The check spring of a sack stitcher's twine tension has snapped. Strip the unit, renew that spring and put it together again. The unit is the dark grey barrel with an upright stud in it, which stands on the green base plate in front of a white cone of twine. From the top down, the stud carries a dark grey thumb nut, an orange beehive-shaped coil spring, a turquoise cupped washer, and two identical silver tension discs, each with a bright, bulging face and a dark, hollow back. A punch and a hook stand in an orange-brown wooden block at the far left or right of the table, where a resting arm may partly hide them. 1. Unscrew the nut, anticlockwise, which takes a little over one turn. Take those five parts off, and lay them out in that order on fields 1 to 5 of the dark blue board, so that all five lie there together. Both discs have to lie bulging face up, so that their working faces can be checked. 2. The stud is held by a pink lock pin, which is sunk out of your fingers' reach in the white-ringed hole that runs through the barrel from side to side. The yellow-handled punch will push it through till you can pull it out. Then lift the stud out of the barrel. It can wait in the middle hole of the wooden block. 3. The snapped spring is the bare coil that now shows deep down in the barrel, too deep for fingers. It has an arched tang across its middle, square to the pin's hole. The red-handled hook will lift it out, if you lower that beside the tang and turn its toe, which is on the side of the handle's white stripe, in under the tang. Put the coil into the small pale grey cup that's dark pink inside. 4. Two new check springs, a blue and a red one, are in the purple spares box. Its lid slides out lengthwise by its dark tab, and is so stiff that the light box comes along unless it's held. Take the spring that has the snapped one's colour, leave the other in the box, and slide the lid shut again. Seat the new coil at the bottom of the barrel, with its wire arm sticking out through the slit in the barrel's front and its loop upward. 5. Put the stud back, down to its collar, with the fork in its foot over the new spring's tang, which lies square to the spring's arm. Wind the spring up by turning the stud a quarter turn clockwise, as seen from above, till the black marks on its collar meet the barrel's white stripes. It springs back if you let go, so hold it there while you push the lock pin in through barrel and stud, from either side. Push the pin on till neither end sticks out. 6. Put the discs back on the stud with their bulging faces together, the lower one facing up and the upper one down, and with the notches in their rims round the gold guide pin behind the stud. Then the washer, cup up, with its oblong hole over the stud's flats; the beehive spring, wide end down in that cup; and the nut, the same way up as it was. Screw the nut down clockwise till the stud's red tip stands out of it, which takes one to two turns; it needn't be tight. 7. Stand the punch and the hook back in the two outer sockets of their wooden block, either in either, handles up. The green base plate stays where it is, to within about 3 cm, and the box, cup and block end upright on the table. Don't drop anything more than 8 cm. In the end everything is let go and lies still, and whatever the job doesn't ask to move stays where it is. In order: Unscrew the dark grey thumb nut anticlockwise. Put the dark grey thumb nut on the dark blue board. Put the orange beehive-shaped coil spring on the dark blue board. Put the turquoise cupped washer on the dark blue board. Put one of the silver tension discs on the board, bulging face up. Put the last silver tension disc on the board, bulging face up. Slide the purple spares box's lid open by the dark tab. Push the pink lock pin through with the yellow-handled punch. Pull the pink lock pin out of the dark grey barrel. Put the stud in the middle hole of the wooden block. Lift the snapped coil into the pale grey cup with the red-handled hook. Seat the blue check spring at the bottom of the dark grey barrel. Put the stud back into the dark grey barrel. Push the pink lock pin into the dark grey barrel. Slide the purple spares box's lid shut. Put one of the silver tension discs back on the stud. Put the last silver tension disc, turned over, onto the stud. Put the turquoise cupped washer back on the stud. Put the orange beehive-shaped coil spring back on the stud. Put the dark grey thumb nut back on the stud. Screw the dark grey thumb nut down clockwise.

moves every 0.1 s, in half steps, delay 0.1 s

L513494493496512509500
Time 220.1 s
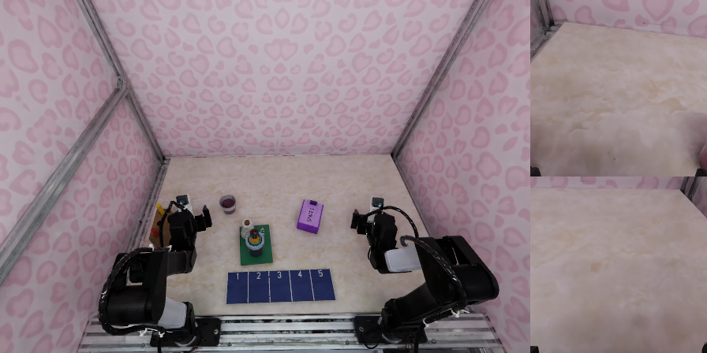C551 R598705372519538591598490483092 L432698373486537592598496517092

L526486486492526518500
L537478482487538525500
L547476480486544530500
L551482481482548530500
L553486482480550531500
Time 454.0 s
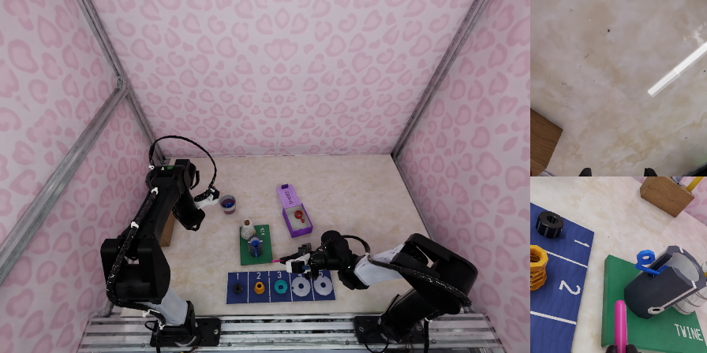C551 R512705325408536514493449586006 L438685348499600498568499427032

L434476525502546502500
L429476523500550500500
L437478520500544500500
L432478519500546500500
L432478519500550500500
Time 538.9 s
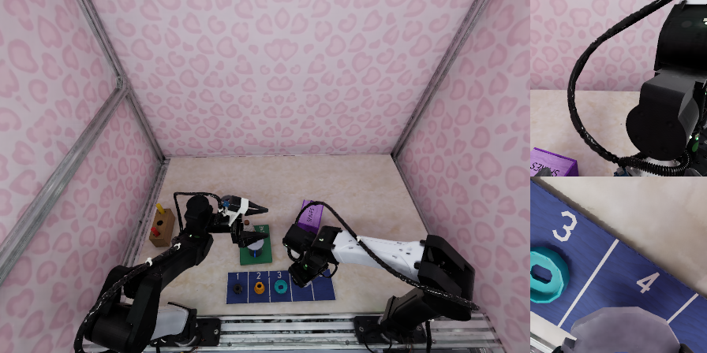C551 R530710313484599496581515556061 L502659335600500501501499400079

R465432518482506551500
R461430521483508553500
R458426523486508556500
R456424522486508556500
R456424522486506558500
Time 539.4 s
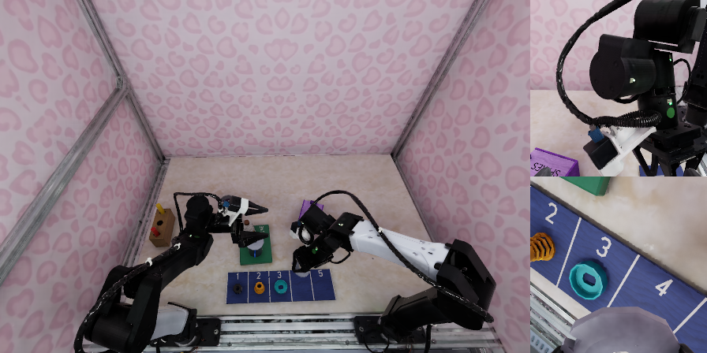C551 R527699318455588488578546542061 L502659335600500501501499400079

R458422521486508558500
R458422523486508558500
R460420521486510558500
R460420523484510559500
R462418523484510559500
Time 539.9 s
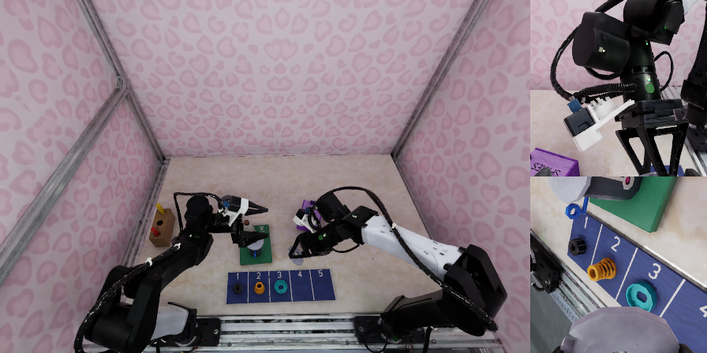C551 R523689323430570487564571529061 L502659335600500501501499400079

R463414526486512560500
R463412526486512560500
R463406528489510562500
R464402530489510562500
R466400532491510561500
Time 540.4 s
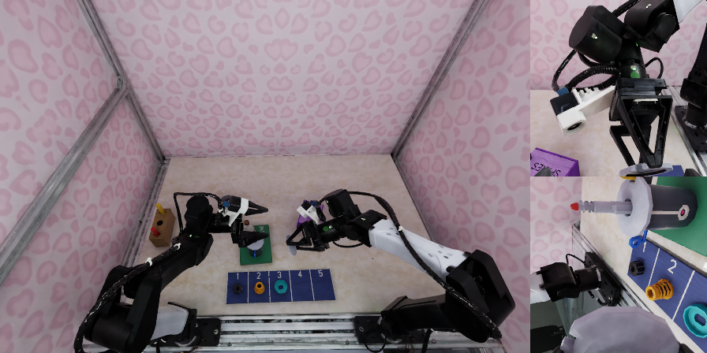C551 R518679328411544490543589513061 L502659336600500501501499400079

R474416522496506548500
R476414522500504545500
R478416523501504543500
R482420522501506541500
R485432517505502532500
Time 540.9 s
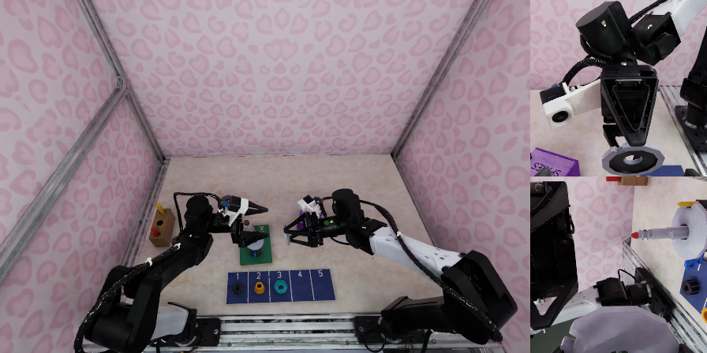C551 R515672332403524494524597503061 L502659336600500501501499400079

R486438513504502530500
R486446513506502525500
R488456511503502524500
R486458511503502522500
R488458511503502522500
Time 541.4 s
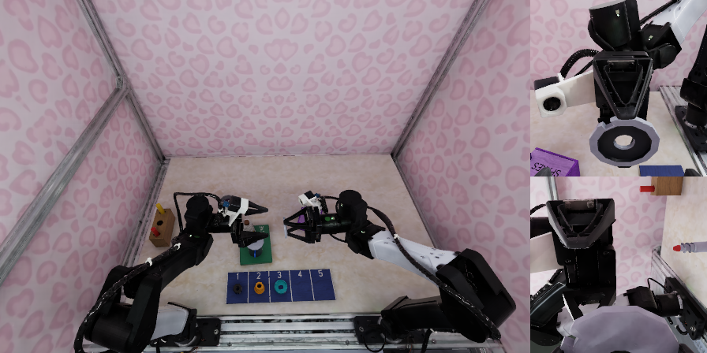C551 R514665334401511498511599500061 L502659336600500501501499400079

R488458513503502522500
R490464510504502518500
R491472508505502513500
R493476506506500511500
R493482504508500509500
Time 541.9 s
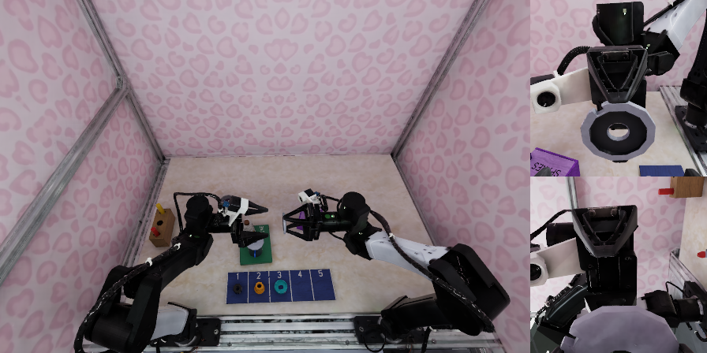C551 R513661335400503499503600497061 L502659336600500501501499400079

R493486504508500507500
R495488503507500505500
R494490501507500505500
R494492501
R496494501
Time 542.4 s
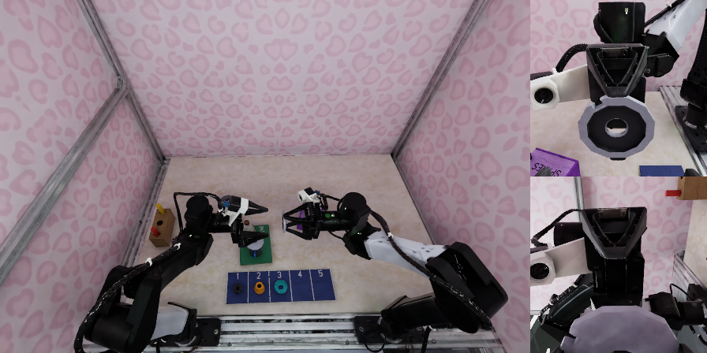C551 R512660336400500499500600500061 L502659336600500501501500400079

R498496500
hold
hold
hold
L519500504502498500500
L537500508502496500500
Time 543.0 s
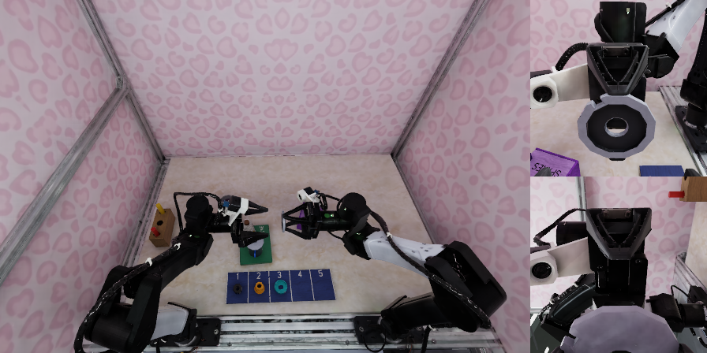C551 R512659336400500499500600500061 L502659336600500501501499400079

L543500509502494500500
L542498505
L534498505504496499500
L529498504
L525498503
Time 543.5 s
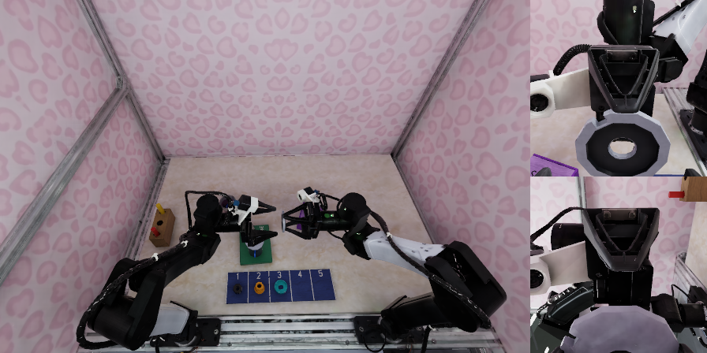C551 R512659336400500499500600500061 L509660337600501502502498400079

L516496501
L516494499
L518496496505502497500
L523496493
L519496494
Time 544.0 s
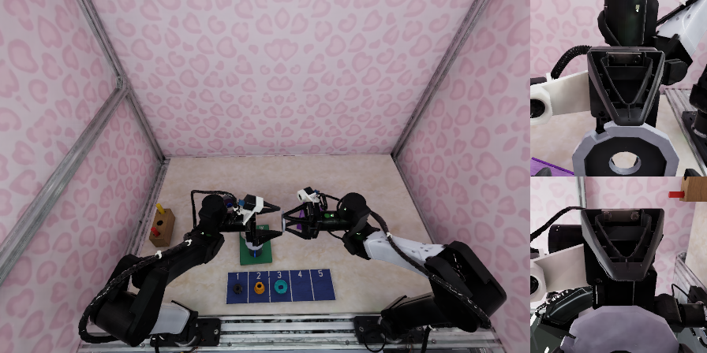C551 R512659336400500499500600500061 L512660337600501503503498400079

L513492495
L507490496
L505490497
L505492497
L505492495
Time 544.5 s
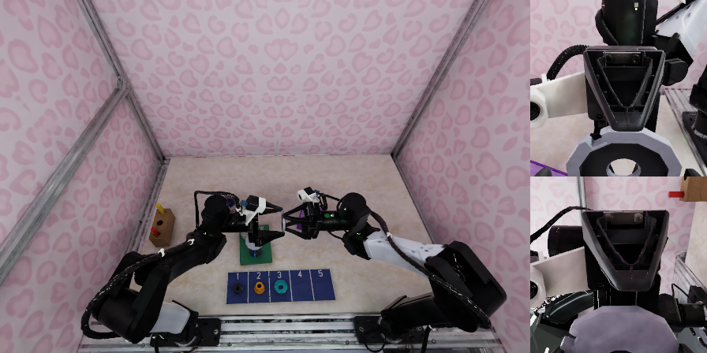C551 R512659336400500499500600500061 L513660337600501502502499400079

L505494497
L503496497
hold
hold
hold
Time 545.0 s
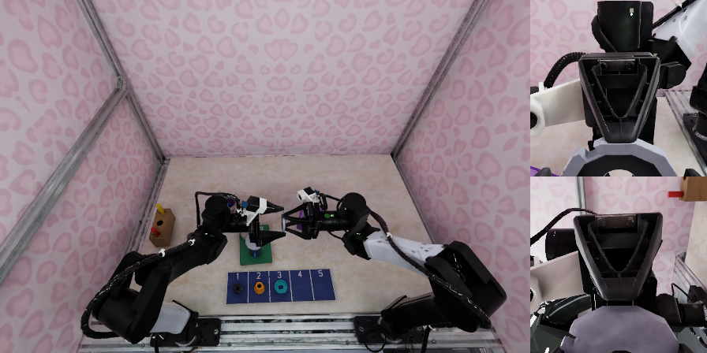C551 R512659336400500499500600500061 L514659336600500502502501400079

hold
L500502500498502500495
L500502500498500500495
L500502500498502500490
L500500498500500500490
L500500498500500502490
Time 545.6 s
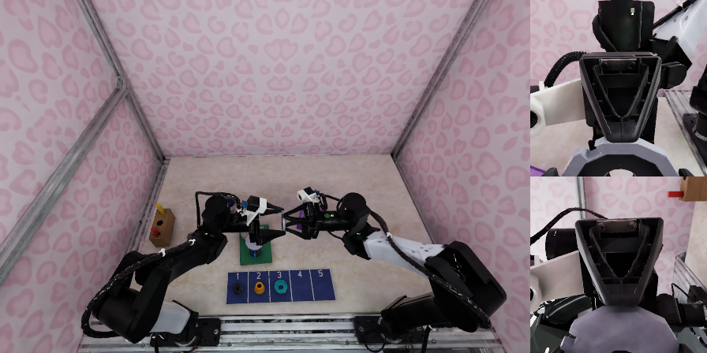C551 R512659336400500499500600500061 L514660336600500502502501400066

L500500500500500502490
L500500498500500500490
L498498500500500500490
L498498500500500500495
L500498500500500500495
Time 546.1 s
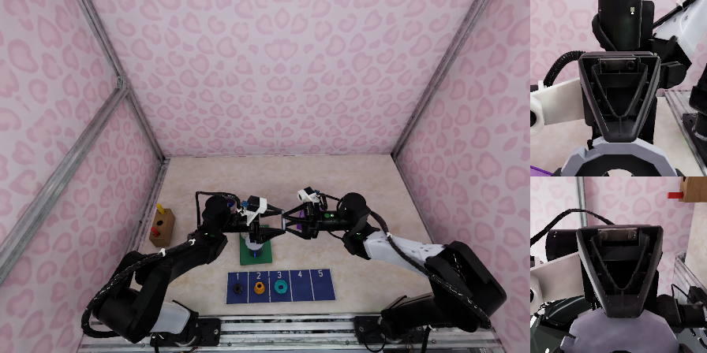C551 R512659336400500500500600500061 L514660336600500502502500400061

L500498500500500500495
L500498500500500500505
L498500500
L498500500
R500498500500500500519 L500498500
R500498500500500500519
R500498500500500500512
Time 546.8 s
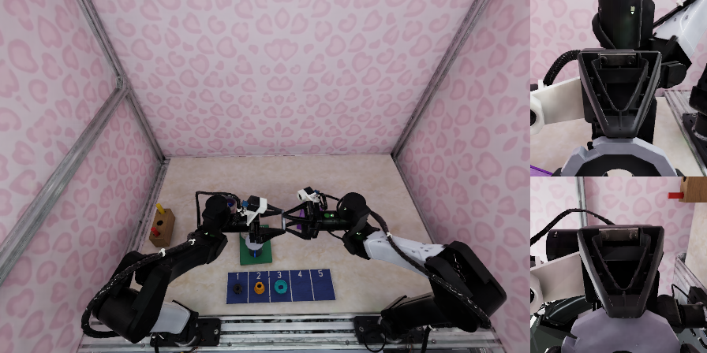C551 R512659336400500500500600500073 L514660336600500502502500400061

hold
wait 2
R527504502
R556504504500502498500
R573506515498508498500 L478502501499498504500
R578512522493516497500 L455504502495494507500
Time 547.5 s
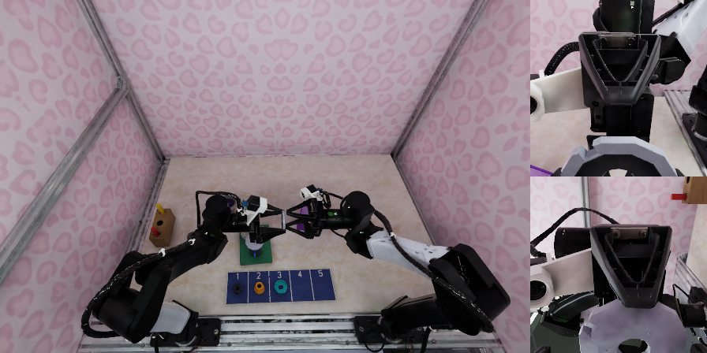C551 R518656338400499502499600503079 L514660336600500502502500400061

R565520535487526495500 L455508502489488517500
R558524549482536494500 L465520499481486527500
R556524561480546494500 L483534496471484535500
R558526571480552494500 L486542501466480542500
R543530556483540496500 L484554503461476545500
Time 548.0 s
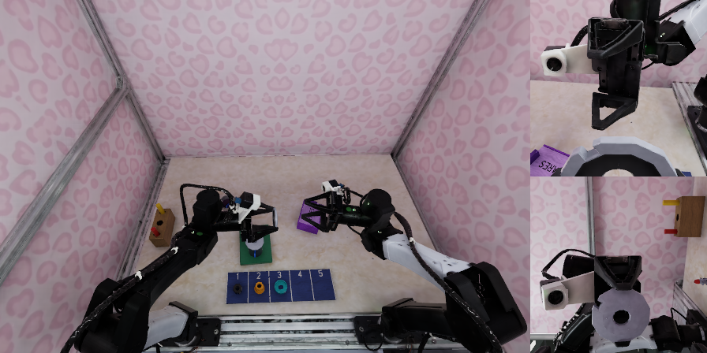C551 R528655345402500519500600501079 L508656337599510510511497401061

R526530537485526497500 L480560504459474548500
R514530519487516497500 L480562500460474550500
R511528512489510498500 L477558499462472549500
R510526510491508498500 L475552497464472549500
R510524508491506498500 L473548498465472548500
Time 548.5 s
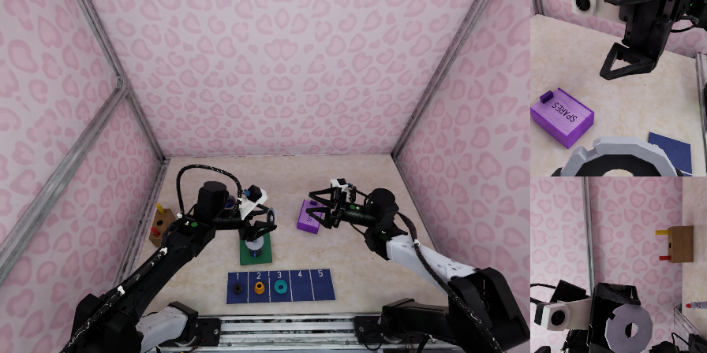C551 R531656350405502531501600496079 L505661339589540522531483406061

R508520507494506499500 L473546498465472548500
R505512505496504499500 L473548500463470547500
R503508503 L471554500461470547500
L469556499459468548500
L469552499461468547500
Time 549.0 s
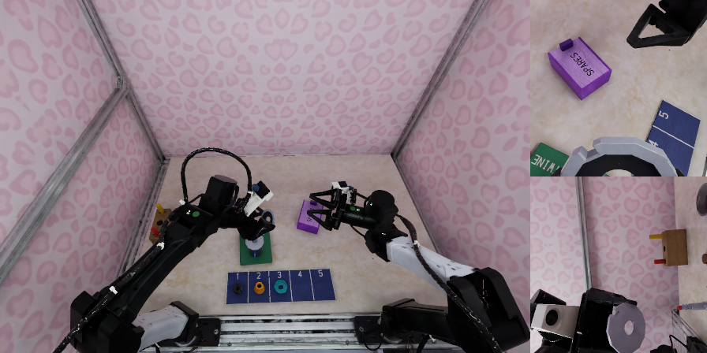C551 R533659351406504534502600494079 L502664339571565526550479416061

L469548497461468547500
L467546497464468549500
L464546495464468549500
L464546494464468549500
L461546492464468549500
